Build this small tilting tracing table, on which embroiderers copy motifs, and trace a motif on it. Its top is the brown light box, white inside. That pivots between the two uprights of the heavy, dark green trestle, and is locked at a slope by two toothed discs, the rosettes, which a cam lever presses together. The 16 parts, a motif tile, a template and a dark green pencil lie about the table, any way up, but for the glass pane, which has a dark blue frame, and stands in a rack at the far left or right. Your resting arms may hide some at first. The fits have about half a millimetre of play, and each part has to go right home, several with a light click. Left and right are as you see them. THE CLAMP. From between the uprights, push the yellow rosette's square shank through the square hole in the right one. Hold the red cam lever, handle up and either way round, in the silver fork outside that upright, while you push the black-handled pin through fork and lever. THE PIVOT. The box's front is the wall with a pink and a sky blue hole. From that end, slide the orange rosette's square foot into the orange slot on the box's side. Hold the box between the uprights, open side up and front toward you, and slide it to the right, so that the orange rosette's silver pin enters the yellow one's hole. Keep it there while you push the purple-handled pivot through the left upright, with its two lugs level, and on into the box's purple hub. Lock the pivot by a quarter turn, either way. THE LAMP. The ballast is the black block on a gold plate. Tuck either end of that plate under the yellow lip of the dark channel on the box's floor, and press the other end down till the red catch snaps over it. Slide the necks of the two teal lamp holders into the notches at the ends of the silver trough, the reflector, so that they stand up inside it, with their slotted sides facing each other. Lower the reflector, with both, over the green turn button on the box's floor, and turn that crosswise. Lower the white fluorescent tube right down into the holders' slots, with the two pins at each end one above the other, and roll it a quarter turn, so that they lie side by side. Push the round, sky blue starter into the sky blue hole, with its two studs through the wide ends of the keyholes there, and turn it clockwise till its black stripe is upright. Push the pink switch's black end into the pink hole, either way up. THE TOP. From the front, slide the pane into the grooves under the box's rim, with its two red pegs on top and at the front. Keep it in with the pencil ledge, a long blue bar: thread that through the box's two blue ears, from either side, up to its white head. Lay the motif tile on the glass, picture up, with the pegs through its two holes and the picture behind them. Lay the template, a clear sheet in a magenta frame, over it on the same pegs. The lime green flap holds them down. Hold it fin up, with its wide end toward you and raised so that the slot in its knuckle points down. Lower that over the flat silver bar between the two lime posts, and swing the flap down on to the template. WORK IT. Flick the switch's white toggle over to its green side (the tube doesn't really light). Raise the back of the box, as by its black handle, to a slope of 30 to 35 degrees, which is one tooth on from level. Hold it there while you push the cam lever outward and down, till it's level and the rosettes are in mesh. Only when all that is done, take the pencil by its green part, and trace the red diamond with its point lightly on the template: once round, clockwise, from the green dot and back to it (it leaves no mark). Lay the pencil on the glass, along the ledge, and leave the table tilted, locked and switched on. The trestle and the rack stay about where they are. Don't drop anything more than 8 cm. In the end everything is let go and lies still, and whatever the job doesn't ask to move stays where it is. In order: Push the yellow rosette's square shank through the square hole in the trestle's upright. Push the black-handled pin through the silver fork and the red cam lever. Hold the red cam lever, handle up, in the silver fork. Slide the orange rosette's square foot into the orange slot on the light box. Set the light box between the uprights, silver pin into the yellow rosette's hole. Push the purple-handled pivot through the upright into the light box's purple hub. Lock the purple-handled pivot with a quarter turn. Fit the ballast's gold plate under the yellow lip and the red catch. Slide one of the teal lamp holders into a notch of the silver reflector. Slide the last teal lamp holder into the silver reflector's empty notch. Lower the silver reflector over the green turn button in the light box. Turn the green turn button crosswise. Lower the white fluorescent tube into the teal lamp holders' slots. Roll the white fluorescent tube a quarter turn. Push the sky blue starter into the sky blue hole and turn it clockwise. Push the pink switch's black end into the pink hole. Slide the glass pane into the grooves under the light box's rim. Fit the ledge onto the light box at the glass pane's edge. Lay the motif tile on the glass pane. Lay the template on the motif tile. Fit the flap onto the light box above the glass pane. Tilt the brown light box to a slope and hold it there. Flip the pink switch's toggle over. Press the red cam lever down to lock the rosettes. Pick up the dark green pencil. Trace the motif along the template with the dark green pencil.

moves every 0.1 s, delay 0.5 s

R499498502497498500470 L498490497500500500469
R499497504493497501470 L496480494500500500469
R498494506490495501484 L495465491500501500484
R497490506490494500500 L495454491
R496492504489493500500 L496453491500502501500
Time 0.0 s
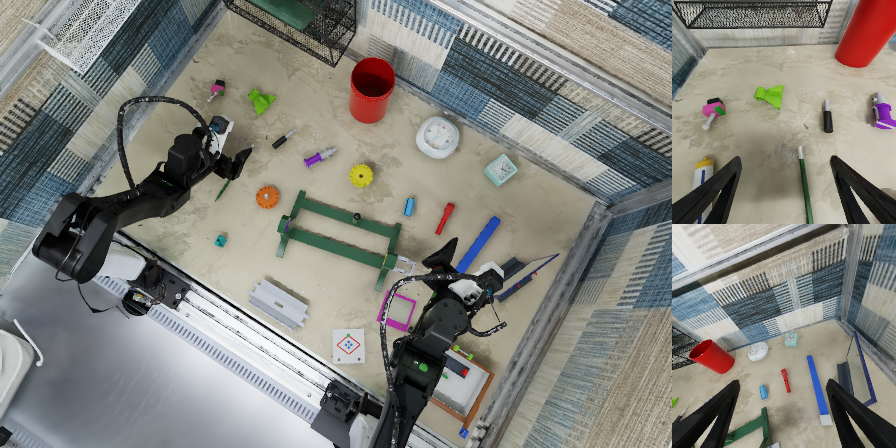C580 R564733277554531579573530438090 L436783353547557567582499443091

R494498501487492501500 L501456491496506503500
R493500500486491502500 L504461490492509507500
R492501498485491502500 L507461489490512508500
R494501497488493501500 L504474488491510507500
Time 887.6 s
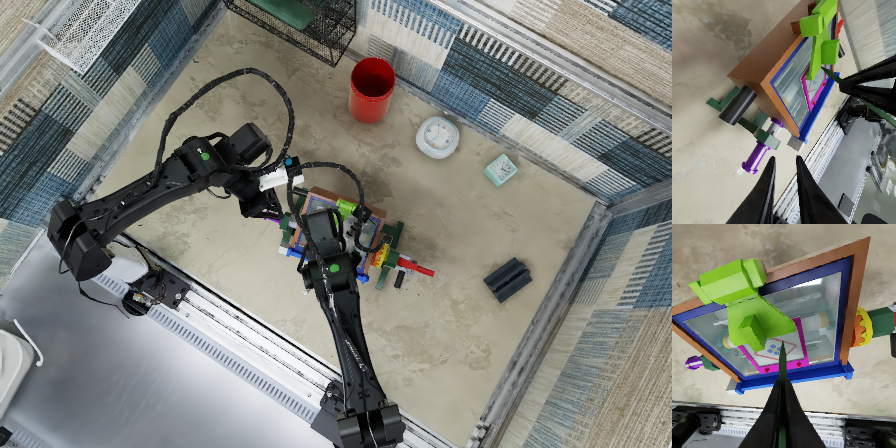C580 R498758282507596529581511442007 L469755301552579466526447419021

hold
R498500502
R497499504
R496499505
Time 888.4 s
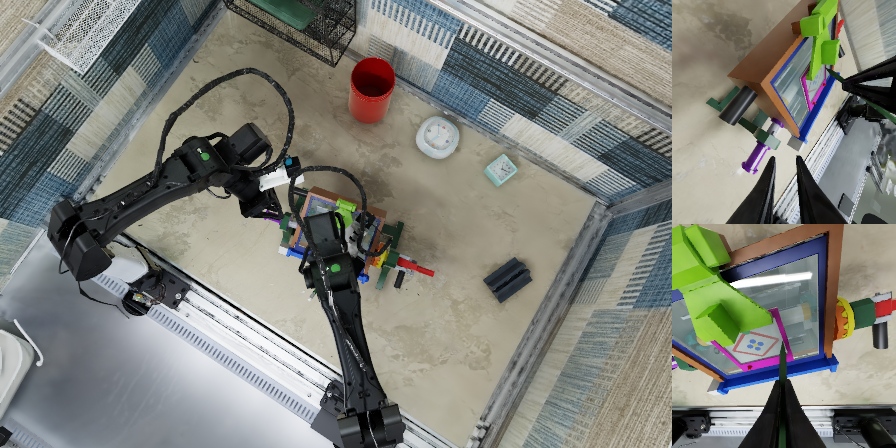C580 R500759277511597522581504441007 L469755301552579466526447419021

R497499505
R497499504
R497499504
R497499504
R497499504
R497499504
R498499503
R496498504501500502495
R495498505
R494498505
R494499504
R493499504502500503495
R492500504502500503495
R491500503502500503495
R489501503502499502495
R488502502
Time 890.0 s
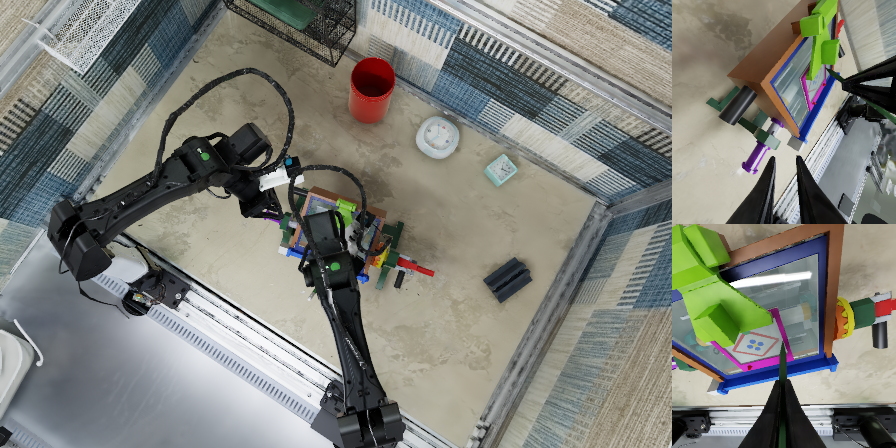C580 R500759278511597521581503441007 L469755301552579466526447419021

R487502502501499503495
R486502501501499503495
R484503501501498504495
R483504500501498504495
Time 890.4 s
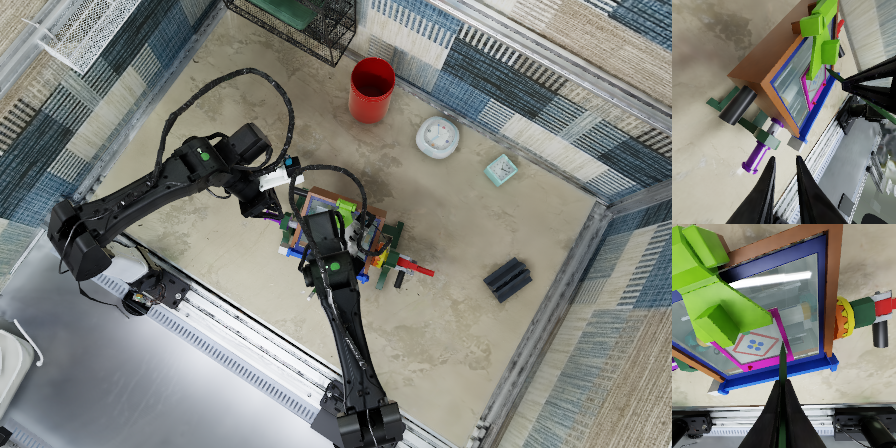C580 R500759278512597521580504440007 L469755301552579466526447419021

R482504499501498505495
R481505499501497505495
R480505498501497506495
R479505498500497506495
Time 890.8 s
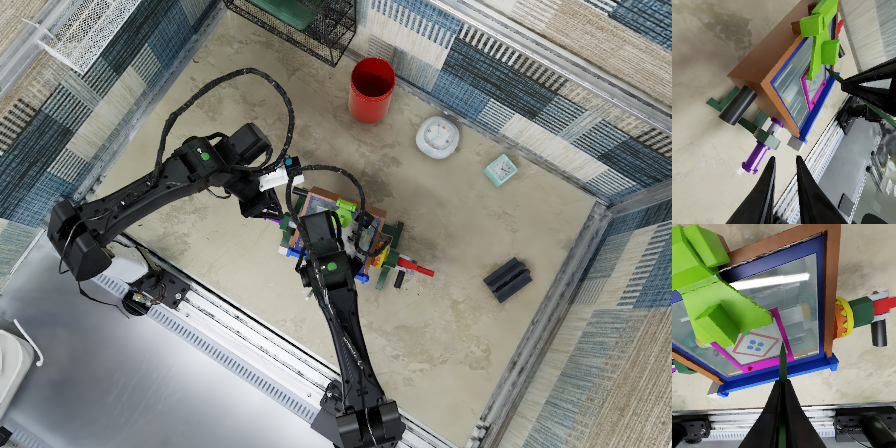C580 R500759278514597522579502439007 L469755301552579466526447419021

R478505497500496507495
R477506497500496507495
R478505497499496507495
R478505497499496508495
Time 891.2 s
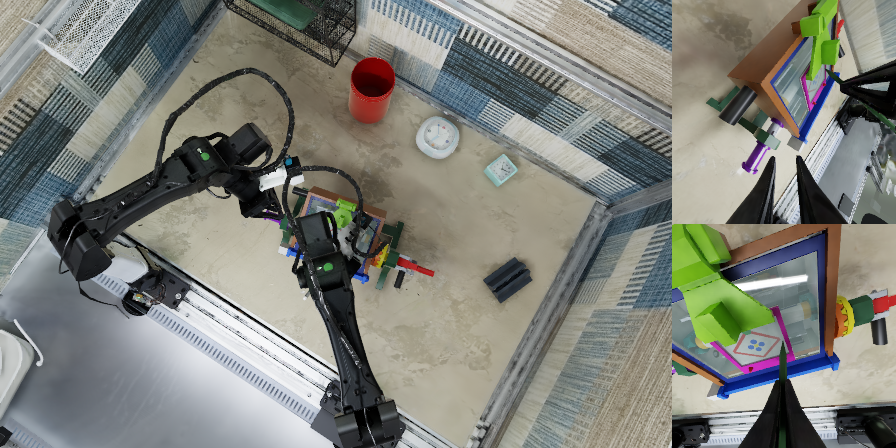C580 R499760278516596522579501438007 L469755301552579466526447419021

R478505497499496508495
R480505497499497508495
R480505497499497508495
R481505497499497508495
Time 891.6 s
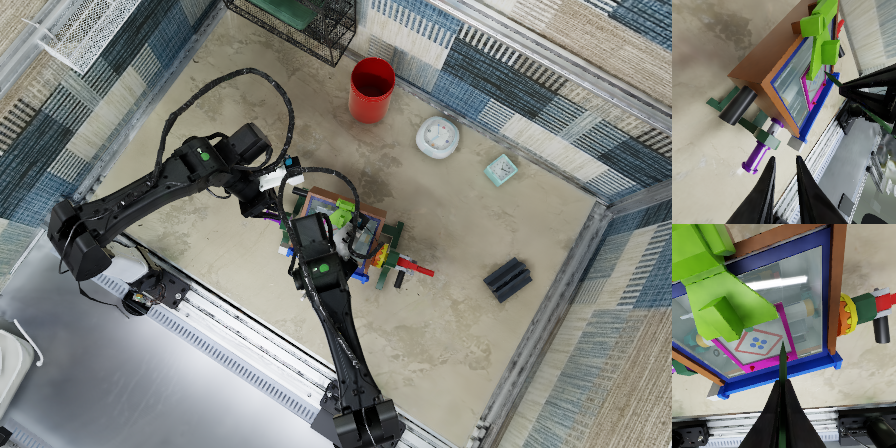C580 R498760277517596523579501438007 L469755301552579466526447419021

R481505497499496507495
R481505497499496507495
R482505497499496507495
R482504497499496507495
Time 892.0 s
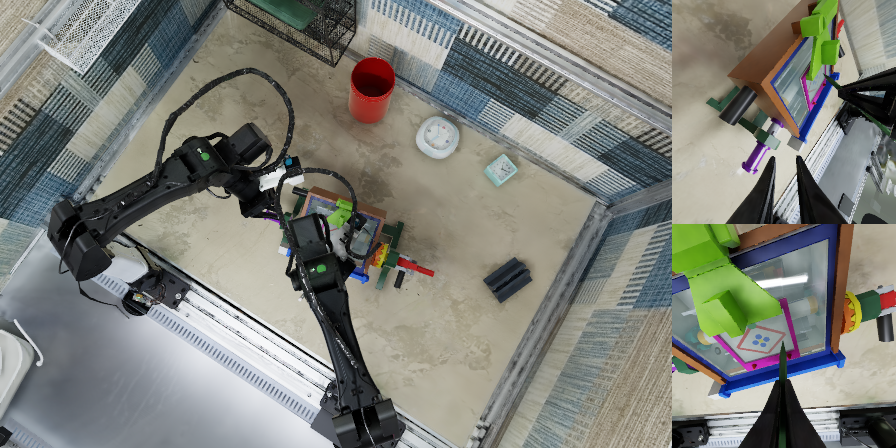C580 R497760277517596523579501438007 L469755301552579466526447419021

R483504497499496507495
R483504497499496507495
R483504497499496507495
R483504497499496507495
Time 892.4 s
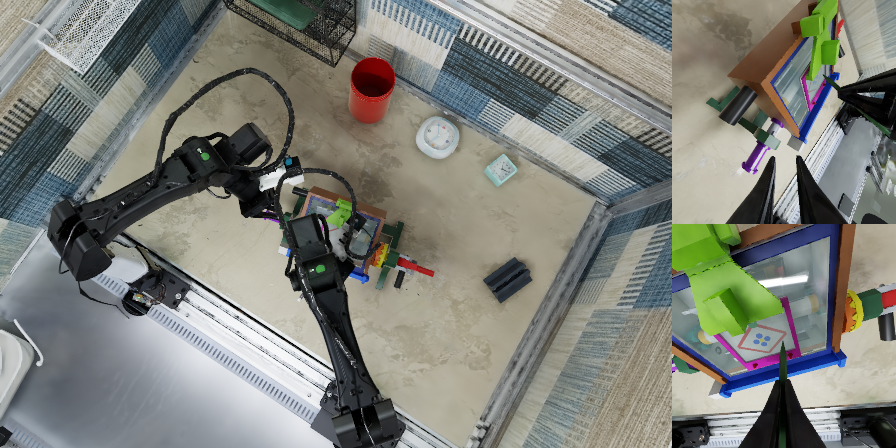C580 R497760277517596523579501438007 L469755301552579466526447419021

R483504497499496507495
R483504497499496507495
R483504497499496507495
R483504497499496507495
R483504497499496507495
R483504497499497507495
R483504497499497507495
R483504497499496507495
R483504497499496507495
R484504498499496507495
R484503498499497507495
R487502498499496507495
R490502498499496508495
R492501499499496508495
R495500499498496508495
R496499499498496508495
R497498499499496508495
R497498499499496507495
R498498499499497506495
R497496498499497505495
R497494497499497504495
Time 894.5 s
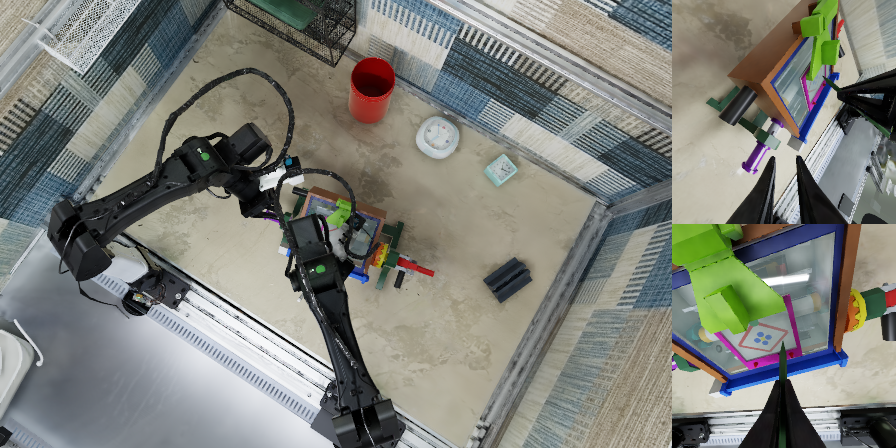C580 R496761277515596523579502439007 L469755301552579466526447419021

R497491495500498504495
R497488494500498504495
R495485497500498504495
R494483499500498504495
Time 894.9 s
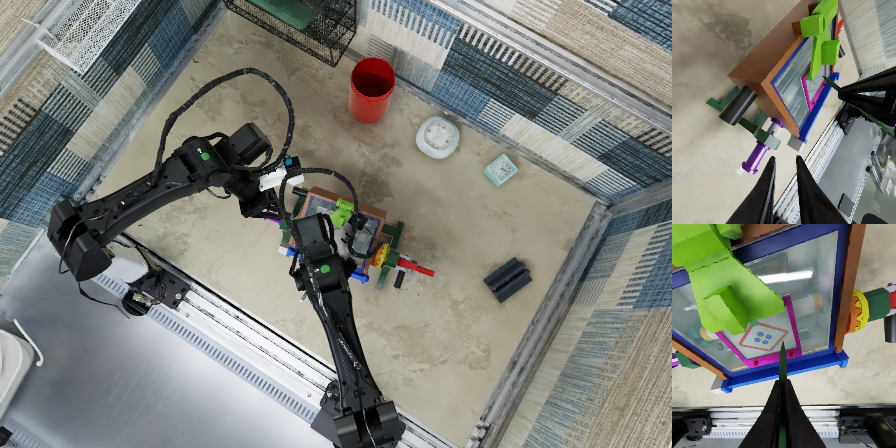C580 R497760277512597522580504441007 L469755301552579466526447419021

R496480505
R499478508
R501480505
R502482504
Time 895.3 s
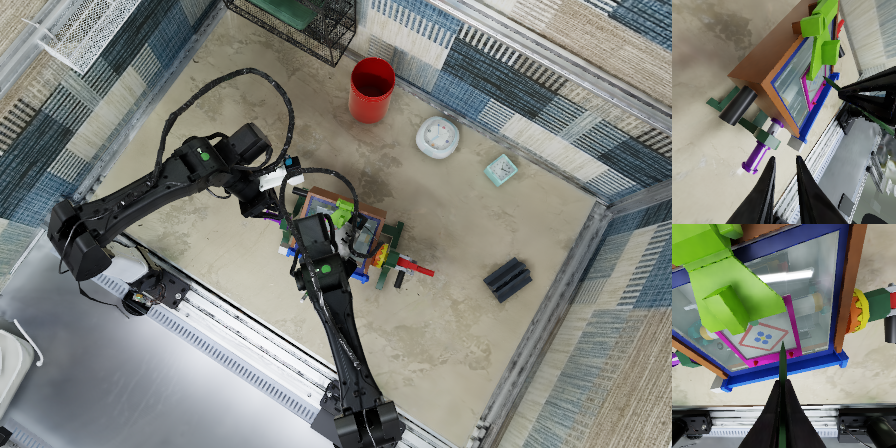C580 R496760277509597522581505441007 L469755301552579466526447419021

R503483502
R503483504
R504483502
R504484502
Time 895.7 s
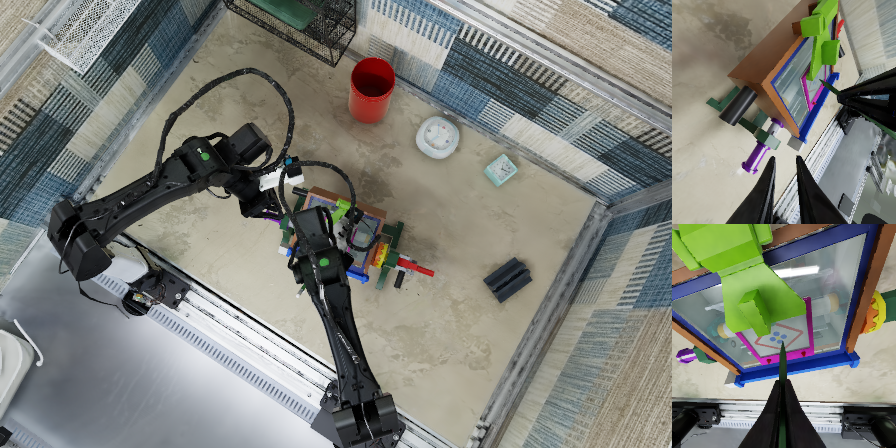C580 R493758281507597522581507442007 L469755301552579466526447419021

R503484504
R503485504
R504486504
R504487503
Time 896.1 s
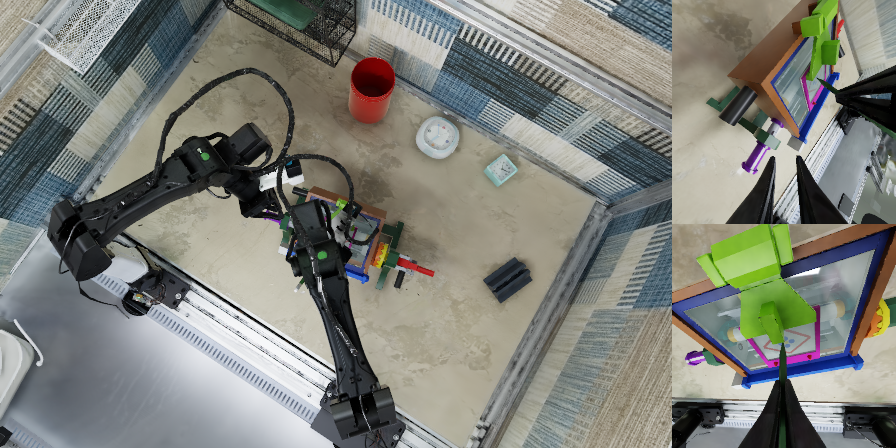C580 R493758282507598521581507442007 L469755301552579466526447419021

R504487502
R503487502503500500495
R503487502503500500495
R503487502503500500495
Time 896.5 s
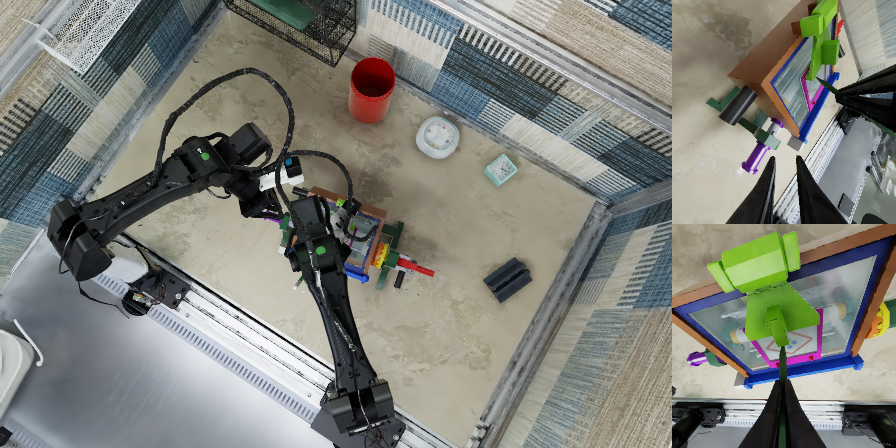C580 R493757283507598519581506442007 L469755301552579466526447419021

R503488501
R504491499
R504494498
R504495498
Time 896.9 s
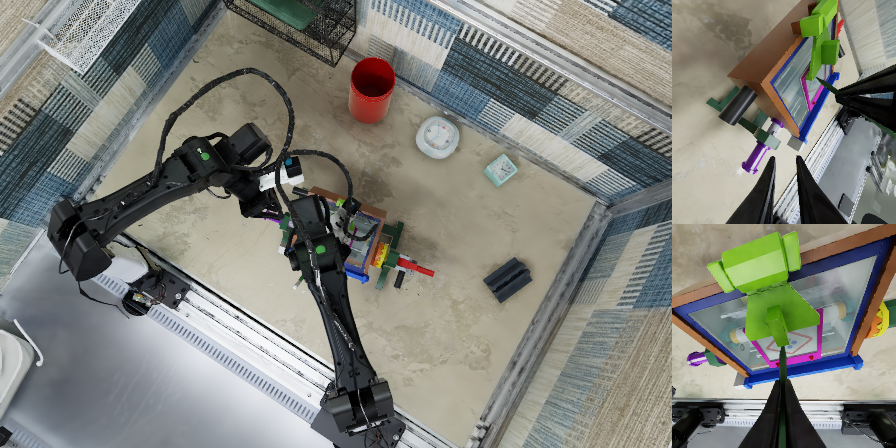C580 R492757283507598519581506442007 L469755301552579466526447419021

R502495498
R502495498
R501496499
R501496499
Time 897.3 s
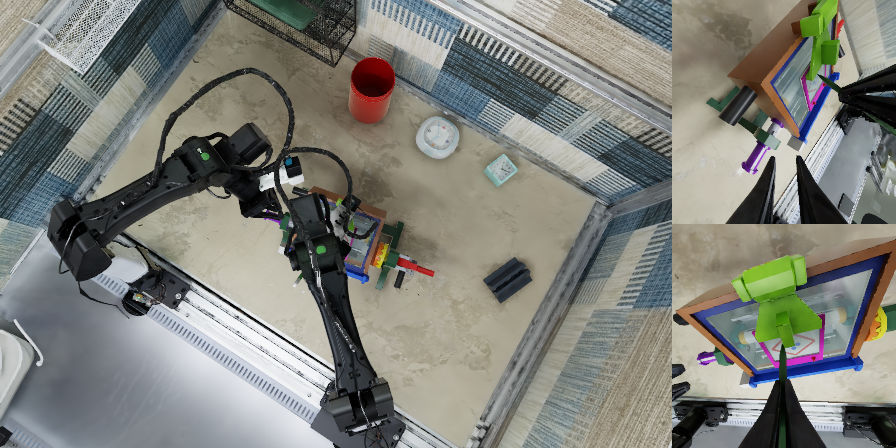C580 R493755285507597522581507442007 L469755301552579466526447419021

R501496499
R501496499
R501498500
hold
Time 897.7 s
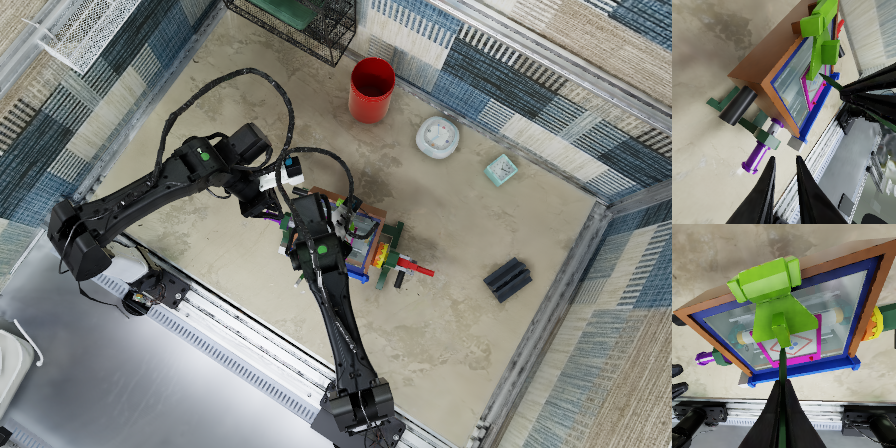C580 R493755284507598521581507442007 L469755301552579466526447419021

hold
hold
hold
hold
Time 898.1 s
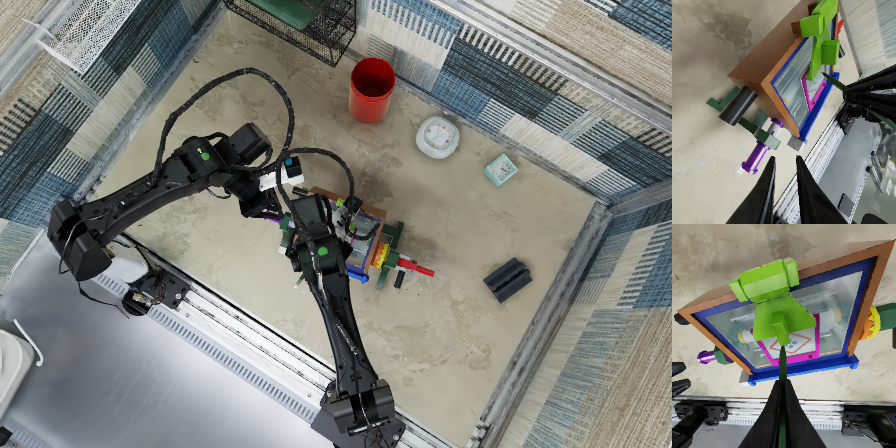C580 R493754284507597522581508442007 L469755301552579466526447419021

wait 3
R502502501
R504503502499500498495
R504504502
R502505502
R501506503
R501507503
R501507502
R500508503
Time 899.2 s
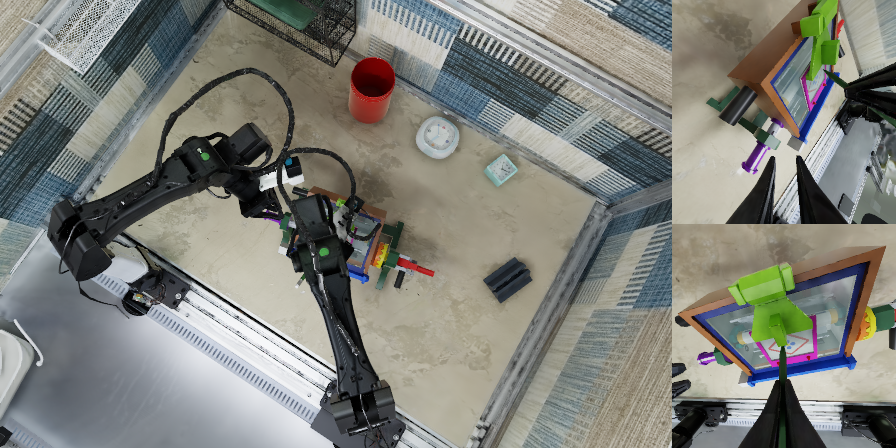C580 R494754284508597522581507442007 L469755301552579466526447419021

R500509503
R500509503
R500509503
R499509502
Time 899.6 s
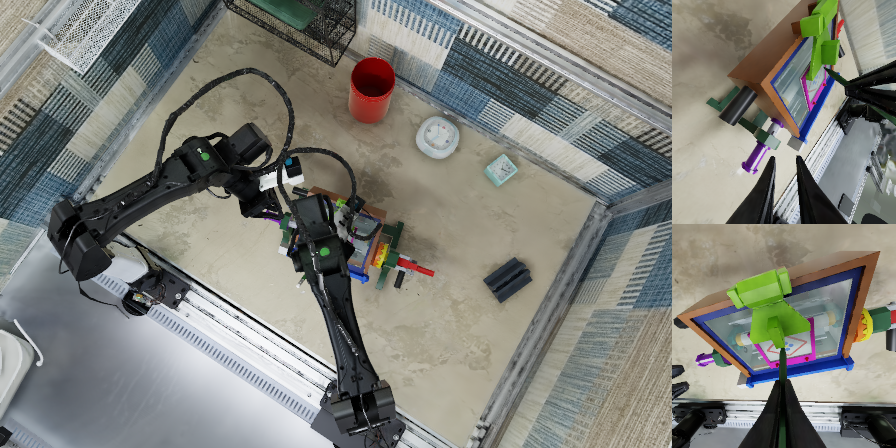C580 R495754284508597522581506442007 L469755301552579466526447419021

R499509501
R500509501
R500510499
R501508498
R502505497
R502502497
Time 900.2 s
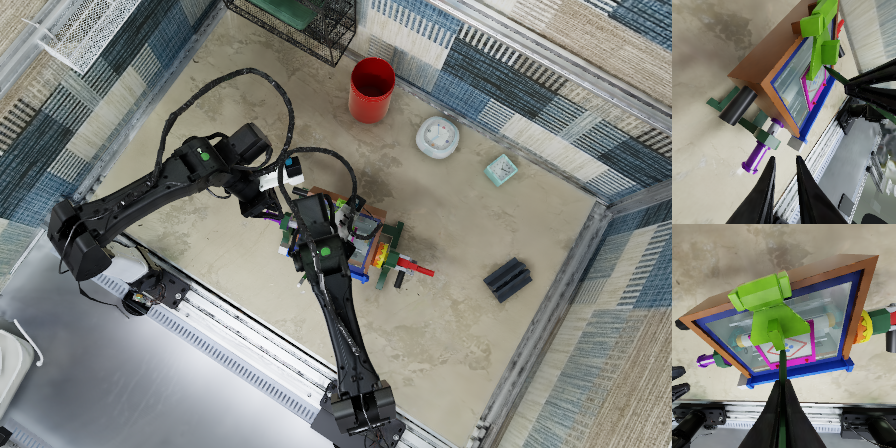C580 R495754285508597523581507442007 L469755301552579466526447419021

R503501496
R504502494
R506503492
R507503490
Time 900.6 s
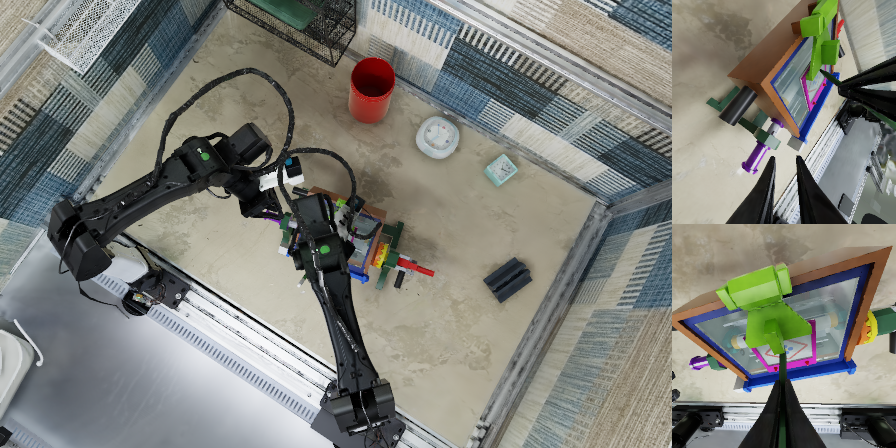C580 R495756284509597521581505442007 L469755301552579466526447419021

R508504490
R509504488
R510505486497502500495
R511505485496502500495
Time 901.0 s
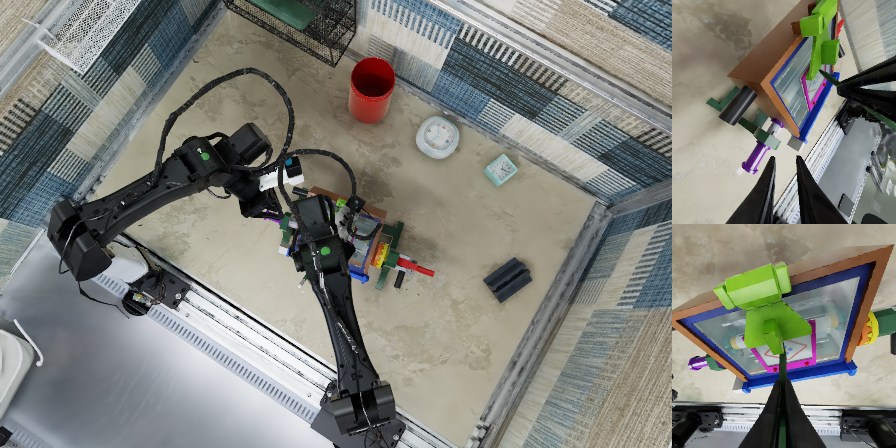C580 R495757284508597523582507443007 L469755301552579466526447419021

R511505484496502500495
R510505484496502500495
R510505485496502500495
R509505485495502500495
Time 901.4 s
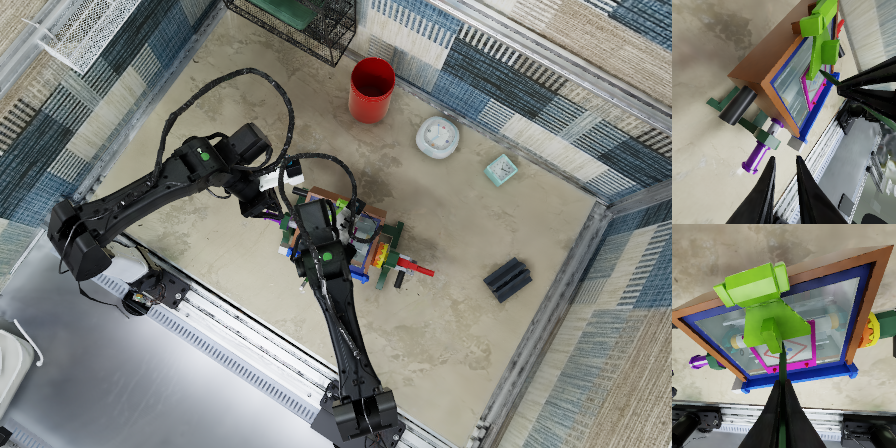C580 R495757284508596525582508444007 L469755301552579466526447419021

R508505487495502500495
R507505487495502499495
R507505487496502499495
R507505487495502499495
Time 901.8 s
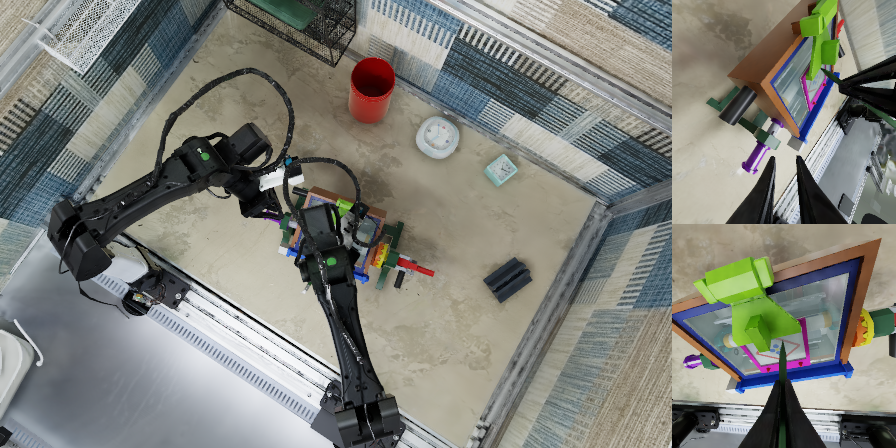C580 R497757282508596525582509443007 L469755301552579466526447419021

R507504487495502499495
R507504488495502499495
R506504488495502499495
R505503490496501499495
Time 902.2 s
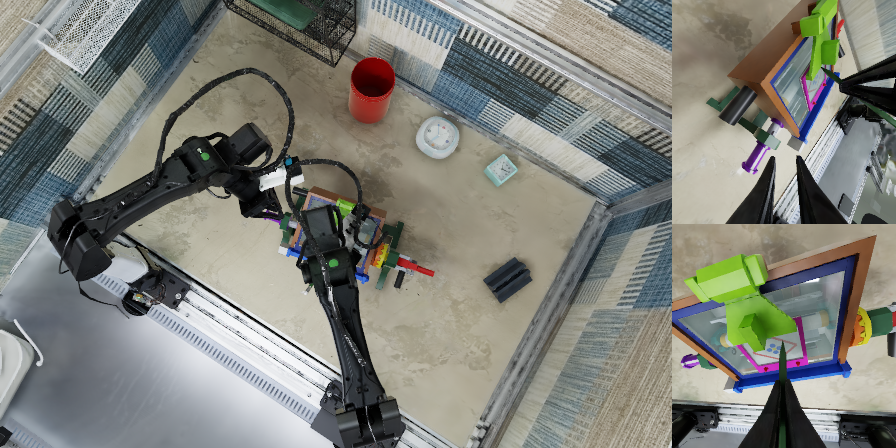C580 R497758282507596526582509443007 L469755301552579466526447419021

R503503493497501500495
R501501496
hold
hold
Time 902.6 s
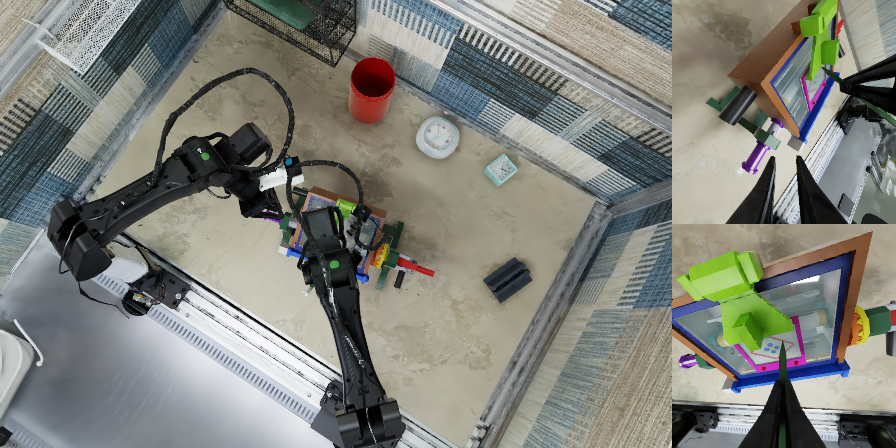C580 R498758280508597524582508443007 L469755301552579466526447419021

R498499502
R497499503
R497499504
R497498504
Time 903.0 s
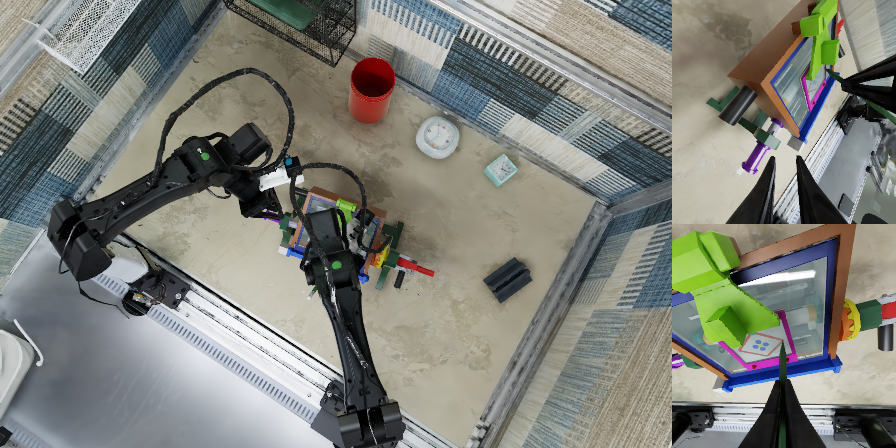C580 R500759278509597521581505442007 L469755301552579466526447419021

R497499504
R497498504
R497498504
R497499504
R498499503
R498499503
R498499502
R498499502
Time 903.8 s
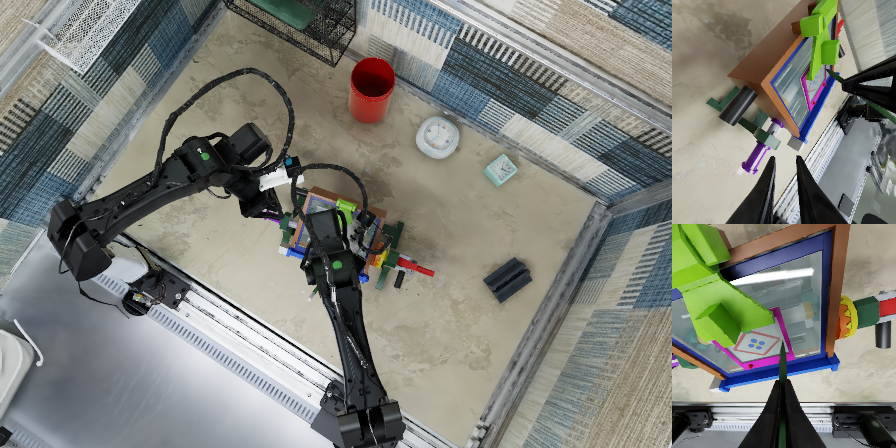C580 R500759278509598520581505441007 L469755301552579466526447419021

R498499503
R498499503
R497499503
R496500503
R495500502
R494501502
R492502501
R490502500
R490503498
R490504497
R491504496
R492505496
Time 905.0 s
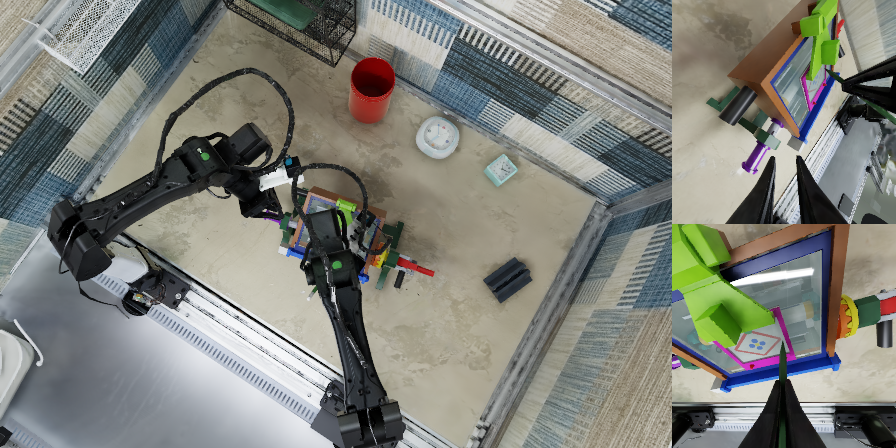C580 R499759278509597521580506441007 L469755301552579466526447419021

R492505495
R492505495
R491505495
R489505494
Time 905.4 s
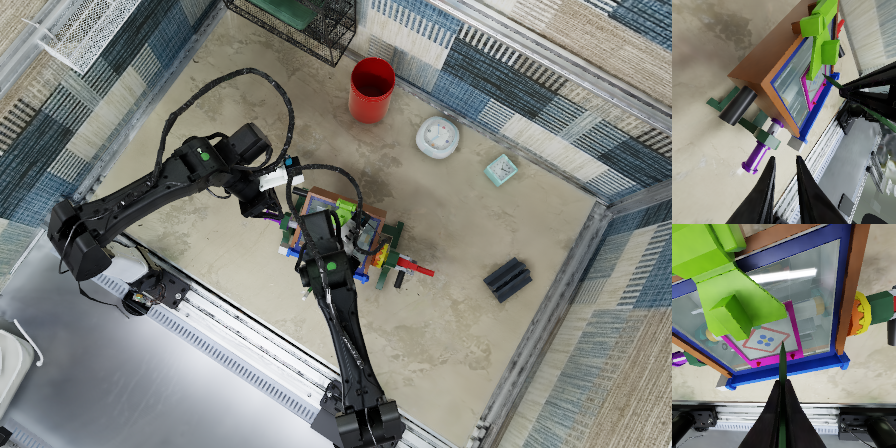C580 R497759278508597522580507441007 L469755301552579466526447419021

R489505494
R490505495
R492504496
R494504496
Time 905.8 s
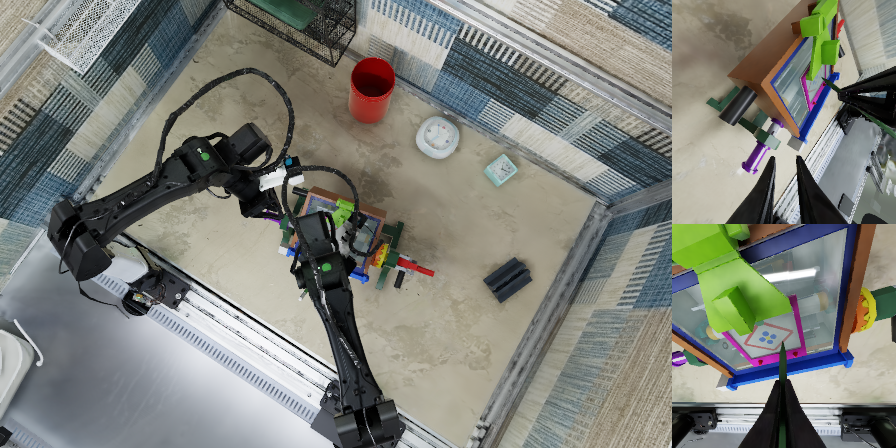C580 R495760278510597522580506440007 L469755301552579466526447419021

R495503496
R495503496
R495503496
R496503496
